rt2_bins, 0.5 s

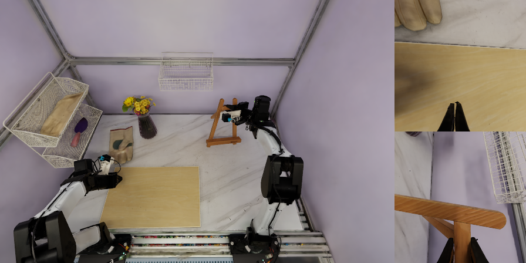R 531 -222 273, 72 64 -29, 40 -4 92, 19. L 260 296 72, 49 -38 -79, -9 -92 39, 0. Camera -120 -61 902, 63 -1 -78, -1 -100 1

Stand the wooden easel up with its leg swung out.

0 128 131 119 129 124 132 242 95 165 125 148 152 137 255
